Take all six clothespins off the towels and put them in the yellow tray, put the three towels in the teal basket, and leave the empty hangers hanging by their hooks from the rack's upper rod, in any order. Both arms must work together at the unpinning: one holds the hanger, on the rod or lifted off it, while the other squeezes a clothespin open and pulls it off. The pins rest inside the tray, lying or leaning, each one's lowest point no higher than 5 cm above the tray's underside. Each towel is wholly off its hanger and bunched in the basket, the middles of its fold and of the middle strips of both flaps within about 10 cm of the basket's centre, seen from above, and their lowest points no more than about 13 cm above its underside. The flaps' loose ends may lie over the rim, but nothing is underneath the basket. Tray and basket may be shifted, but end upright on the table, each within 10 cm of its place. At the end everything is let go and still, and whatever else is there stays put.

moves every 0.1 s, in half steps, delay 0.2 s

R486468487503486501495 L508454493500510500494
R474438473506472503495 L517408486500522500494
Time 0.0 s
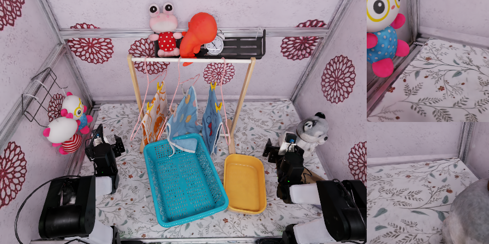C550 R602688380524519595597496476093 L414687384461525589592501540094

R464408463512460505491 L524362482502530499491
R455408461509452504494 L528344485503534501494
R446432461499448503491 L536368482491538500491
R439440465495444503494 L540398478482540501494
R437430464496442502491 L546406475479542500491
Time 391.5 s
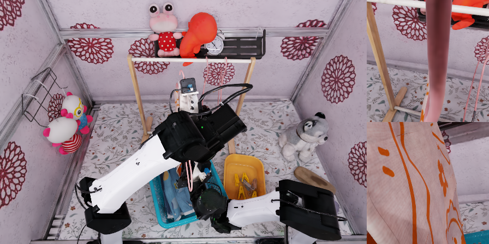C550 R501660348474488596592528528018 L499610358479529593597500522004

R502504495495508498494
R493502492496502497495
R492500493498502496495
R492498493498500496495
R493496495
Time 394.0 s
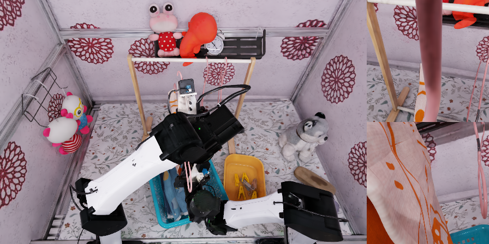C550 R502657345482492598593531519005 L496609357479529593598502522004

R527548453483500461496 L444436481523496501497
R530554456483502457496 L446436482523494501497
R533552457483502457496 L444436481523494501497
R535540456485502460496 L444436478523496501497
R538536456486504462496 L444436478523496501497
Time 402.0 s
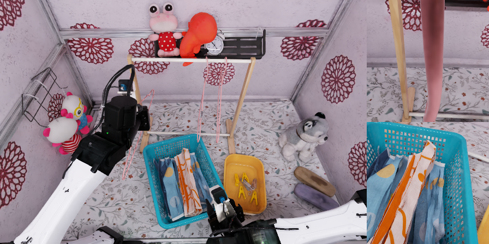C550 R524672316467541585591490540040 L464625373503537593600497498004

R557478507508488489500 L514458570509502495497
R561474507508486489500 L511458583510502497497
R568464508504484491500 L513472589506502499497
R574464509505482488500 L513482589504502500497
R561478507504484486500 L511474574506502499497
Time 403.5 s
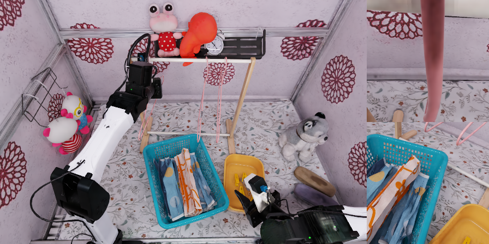C550 R543658318454538580583488554040 L470633409504544589600495498004

L495478512520500498497
L495484507516500500497
L494488506514500501497
L494494506514500501497
L493500504513500502497
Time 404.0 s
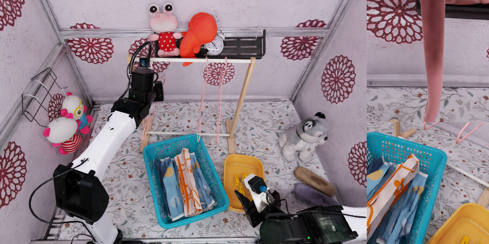C550 R543658318455539580583487554040 L470636411505538592600493497004

L492500502510500501497
L492498502506498503497
L492498502
L491498500
L491498500
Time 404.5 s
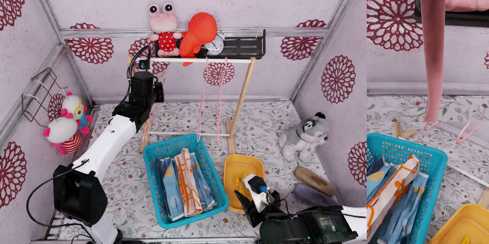C550 R542658318454538580584487554040 L471636412506533594600493496004

L491498500
L491498500
L493498499
L495498498
L495498498
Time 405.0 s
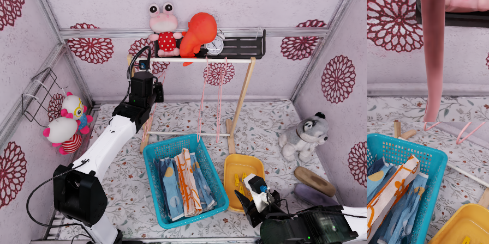C550 R543658318454538580584488554040 L470636412505532594600494496004

L496498500
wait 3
L498498501499500498537
L500498500499500498537
L502496499499500498525
L504492500
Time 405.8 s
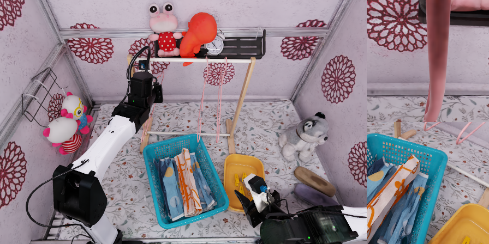C550 R543658318454538580584488554040 L469636412504533594600495497027

L505490502
L505488502
L505488502
L504480475
L504472450
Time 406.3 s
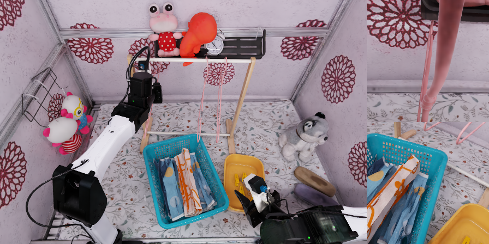C550 R543658318454538580584488554040 L469637412504534594600495498040

L498466426
L497468412
L496480418
L496498431
L498512446493500504500
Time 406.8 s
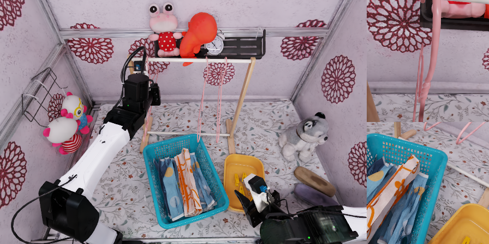C550 R543658318454538580584488554040 L468629401505530595600493497040

L498522467493500504500
L498522471493498504500
L499518473493498504500
L501514472495500503500
L499510473
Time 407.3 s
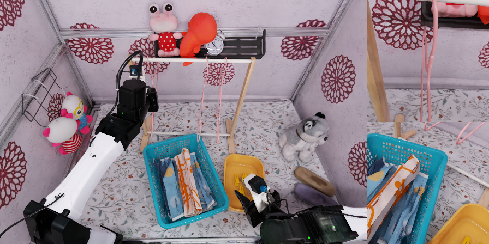C550 R543658318454538580584488554040 L468626393505530595600493497040

L498512476
L499514478
L499516478495500503500
L500516479495500503500
L501518486495500503500
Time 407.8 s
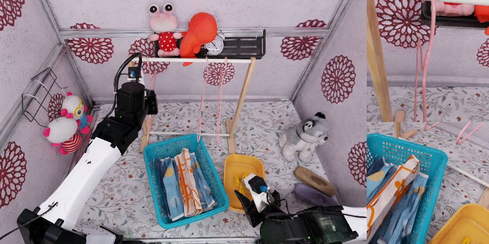C550 R543658318454538580584488554040 L468625388505530595600493497040

L501518490495500503500
L500522496495500503500
L501520497495500503500
L501520497
L501518497
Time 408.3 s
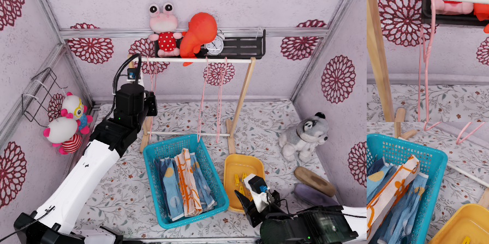C550 R543658318454538580584488554040 L468624387505530595600494497040

L501516497
L501508497
hold
hold
hold
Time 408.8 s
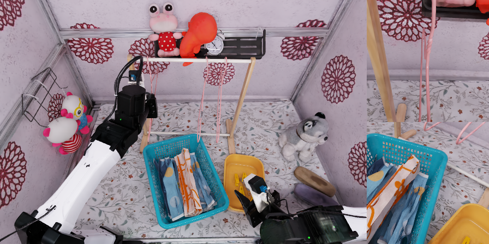C550 R543658318454538580584488554040 L468627386505533594600495497040

hold
hold
hold
hold
hold
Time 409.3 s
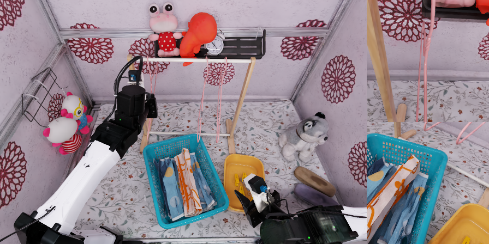C550 R543658318454538580584488554040 L468627386505532595600494497040

hold
hold
hold
hold
hold
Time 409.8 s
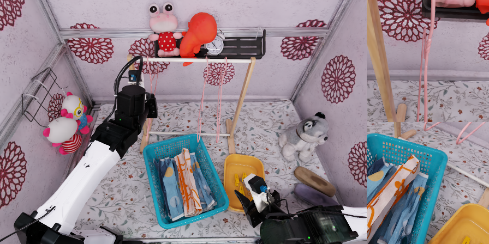C550 R543658318454538580584488554040 L468627386505532595600495497040

hold
hold
hold
hold
hold
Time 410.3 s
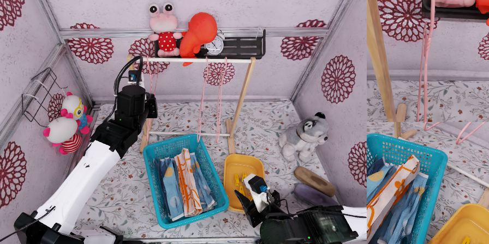C550 R543658318454538580584488554040 L468627386505532595600495497040

hold
hold
hold
hold
hold
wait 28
done
